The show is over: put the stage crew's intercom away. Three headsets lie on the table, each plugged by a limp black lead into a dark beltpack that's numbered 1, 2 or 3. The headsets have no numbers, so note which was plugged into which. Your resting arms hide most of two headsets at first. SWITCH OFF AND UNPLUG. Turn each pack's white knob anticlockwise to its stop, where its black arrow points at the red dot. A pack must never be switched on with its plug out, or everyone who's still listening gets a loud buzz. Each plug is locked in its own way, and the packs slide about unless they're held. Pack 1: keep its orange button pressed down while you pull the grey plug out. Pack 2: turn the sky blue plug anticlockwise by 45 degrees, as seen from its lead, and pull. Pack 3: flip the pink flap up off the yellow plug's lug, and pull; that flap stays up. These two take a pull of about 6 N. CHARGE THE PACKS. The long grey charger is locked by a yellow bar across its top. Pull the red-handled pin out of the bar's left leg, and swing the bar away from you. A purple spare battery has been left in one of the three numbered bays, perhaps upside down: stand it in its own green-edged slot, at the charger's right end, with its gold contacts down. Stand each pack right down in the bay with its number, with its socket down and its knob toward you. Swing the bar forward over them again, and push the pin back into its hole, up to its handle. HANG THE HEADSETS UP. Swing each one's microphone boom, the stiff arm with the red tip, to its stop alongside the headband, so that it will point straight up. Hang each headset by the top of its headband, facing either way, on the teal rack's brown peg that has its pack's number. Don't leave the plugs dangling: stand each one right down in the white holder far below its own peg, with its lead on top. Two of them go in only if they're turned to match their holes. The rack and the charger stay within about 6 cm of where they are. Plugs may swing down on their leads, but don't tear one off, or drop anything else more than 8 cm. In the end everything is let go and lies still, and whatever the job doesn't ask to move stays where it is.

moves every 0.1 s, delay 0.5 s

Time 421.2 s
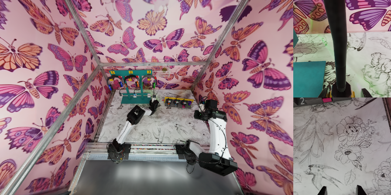C551 R602666329512591540596499472033 L516707411506526596600502493027

L502473460
L497451457498498500490
L500429462498498499490
L493410480498496497490
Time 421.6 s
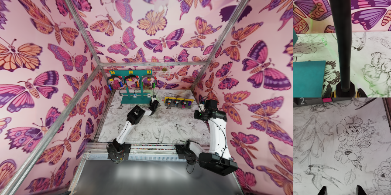C551 R602666329512591540596499472033 L516707411506526596600502493027

L488427491500495497490
L482433496497494498490
L482459500497495500490
L481472501497496501490
